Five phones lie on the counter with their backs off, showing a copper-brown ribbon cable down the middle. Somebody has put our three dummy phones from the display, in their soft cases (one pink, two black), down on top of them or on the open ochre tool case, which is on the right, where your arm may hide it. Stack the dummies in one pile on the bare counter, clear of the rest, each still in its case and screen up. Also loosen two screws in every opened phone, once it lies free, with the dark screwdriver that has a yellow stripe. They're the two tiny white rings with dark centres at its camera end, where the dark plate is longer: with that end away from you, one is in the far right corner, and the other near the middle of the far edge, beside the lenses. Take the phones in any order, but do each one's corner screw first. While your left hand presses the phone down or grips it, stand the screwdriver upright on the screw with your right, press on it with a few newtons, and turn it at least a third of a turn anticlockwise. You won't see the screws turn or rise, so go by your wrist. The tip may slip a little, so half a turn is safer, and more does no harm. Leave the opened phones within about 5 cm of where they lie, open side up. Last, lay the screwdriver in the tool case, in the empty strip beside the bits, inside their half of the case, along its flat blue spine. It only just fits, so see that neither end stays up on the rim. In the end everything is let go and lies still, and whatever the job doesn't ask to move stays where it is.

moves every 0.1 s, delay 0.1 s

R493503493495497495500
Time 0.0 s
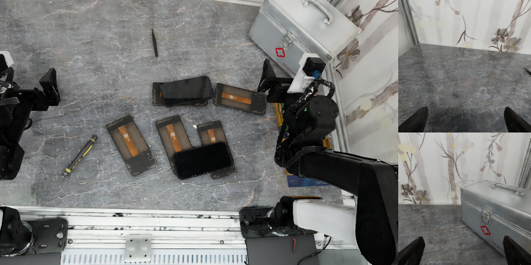C568 R579638347494506600600502506093 L427657337499523597600490503094

R487505486489494489500
R482506480486491485500
R478511478482489482500
R477521480478487481500
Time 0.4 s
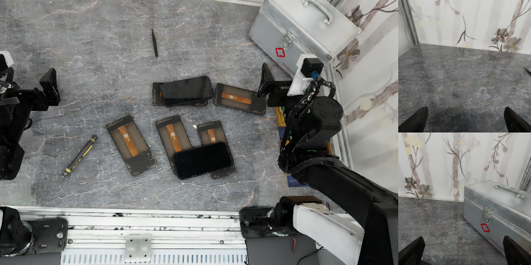C568 R576636343490511599599493511093 L427657337499523597600490503094

R477523480477486480500
R478521478478485480500
R477521476479485481500
R478519475480484481500
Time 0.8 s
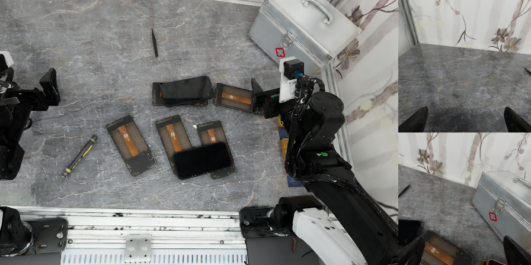C568 R569640337481532593594478526093 L427657337499523597600490503094

R478517475481483482500
R479514474482482482500
R479511474483481483500
R479510473484480484500
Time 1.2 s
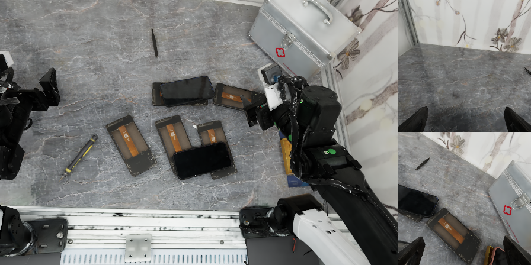C568 R563644330474551582583469546093 L427657337499523597600490503094

R479510472485479485500
R479511472485478486500
R479512472485478486500
R479510472485477487500
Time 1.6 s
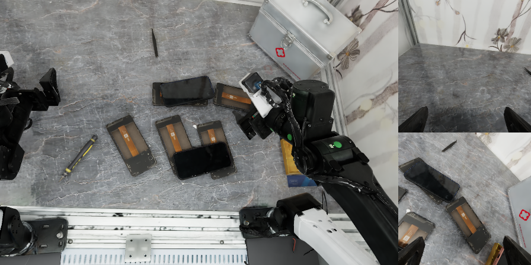C568 R557647323467566567566465566093 L427657337499523597600490503094

R478509471486477488500
R479508471486476490500
R479509470486476490500
R479508470486475491500
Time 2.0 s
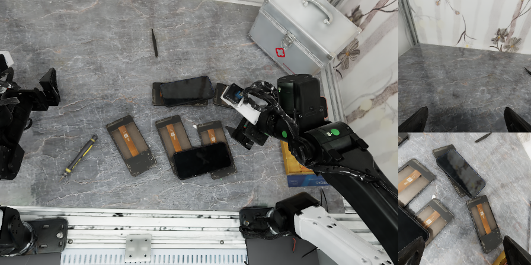C568 R550650316463578550545468583093 L427657337499523597600490503094

R479507469486474492500
R480507469486474494500
R480508468486474495500
R480509468486473496500
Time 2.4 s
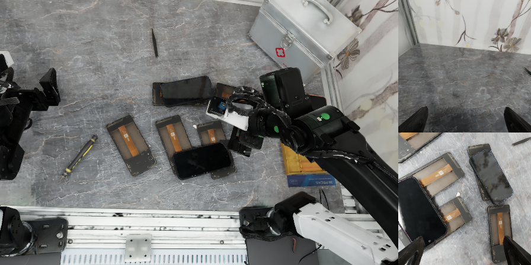C568 R544653309460587530521477595093 L427657337499523597600490503094

R480510468486473496500
R482511470486473498500
R484511471487475499500
R488508476489480500500
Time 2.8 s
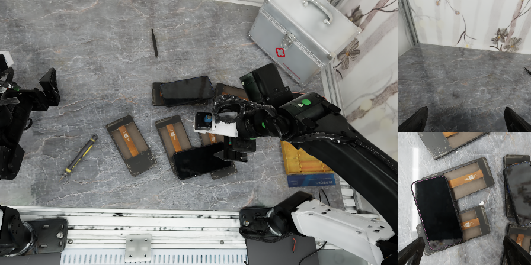C568 R538657302459591509496488599093 L427657337499523597600490503094

R491507480491484501500
R494506484493488501500
R495507486493490501500
R496507487494491501500
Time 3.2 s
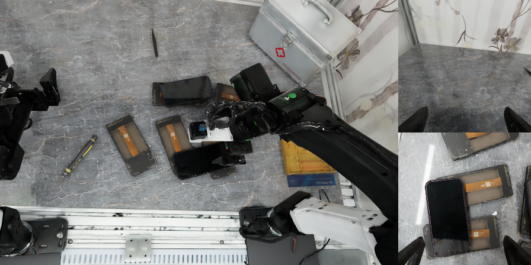C568 R536660299459591498482494598093 L427657337499523597600490503094

R497508488494492501500
R497508488494492501500
R497509488493492501500
R498507488493494501500
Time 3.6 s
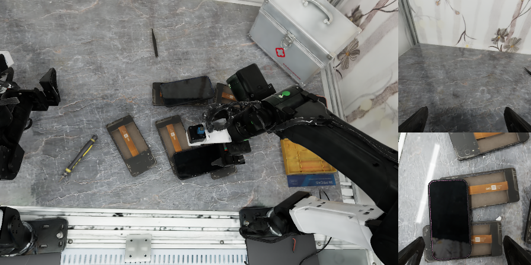C568 R535663298459591494475495597093 L427657337499523597600490503094

R499504489494496501500
R499501490495497501500
R500501490495498500500
R500501490495499500500
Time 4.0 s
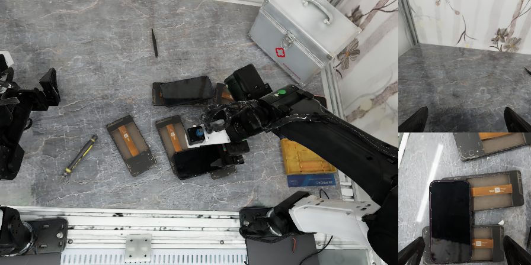C568 R535664298459591492472496596093 L427657337499523597600490503094

R500501490495499500500
R501501490495499500500
R501501491496499499500
R501501493497499499500
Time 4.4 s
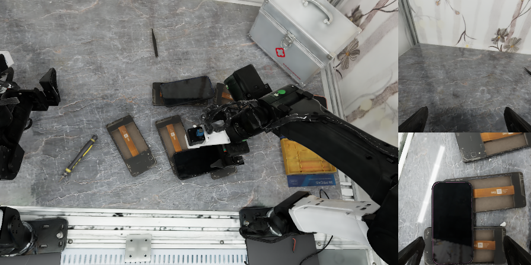C568 R534664297458590490472498596093 L427657337499523597600490503094

R501501495
R501501498
hold
hold
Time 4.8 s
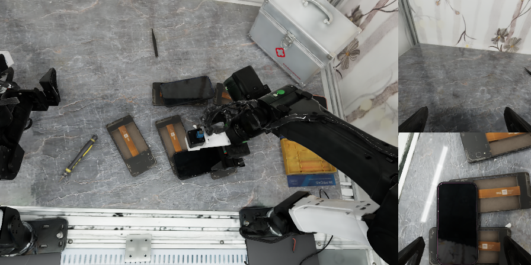C568 R535664295459590487471500596093 L427657337499523597600490503094

hold
R497510494
R494517488
R494518489
R495516498
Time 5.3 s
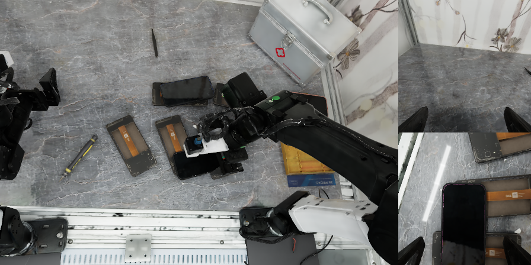C568 R534668291461591484468503595093 L427657337499523597600490503094

R495513507503503502500
R496515507503503501500
R497514506502502501500
R497511506503502501500
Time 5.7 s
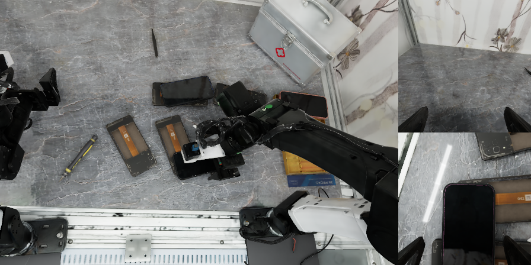C568 R534672290460590484469503595093 L427657337499523597600490503094

R497509506503502501500
R498509505503502501500
R498510505
R499511505
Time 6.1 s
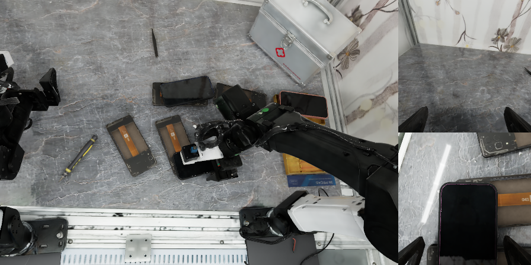C568 R533675290460590485469502595093 L427657337499523597600490503094

R498508505
R498504505
R499501505
R499501504
